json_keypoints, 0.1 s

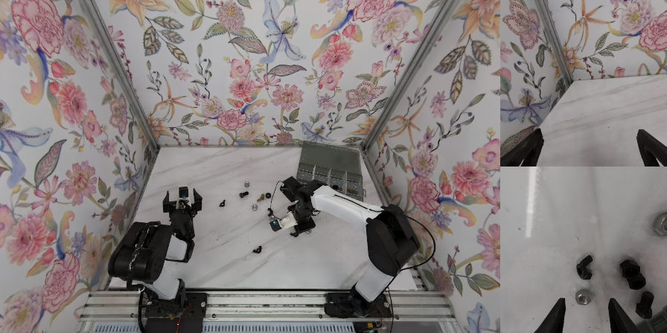R 253 -126 73, 1 -1 -100, 95 31 0, 42. L 361 329 143, 96 29 -5, 27 -94 -23, 95. Camera -126 57 890, 64 0 -77, 0 -100 0
{"right": {"points": [252.6, -124.3, 193.1, 223.9, -135.2, 73.0, 282.9, -116.1, 73.1]}, "left": {"points": [246.7, 294.7, 149.0, 377.1, 275.8, 130.5, 345.9, 383.0, 156.4]}}

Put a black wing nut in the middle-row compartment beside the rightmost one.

{"right": {"points": [252.3, -123.8, 191.6, 222.6, -135.2, 71.7, 282.5, -115.8, 71.6]}, "left": {"points": [246.8, 294.7, 149.2, 377.2, 275.8, 130.7, 346.0, 383.0, 156.5]}}
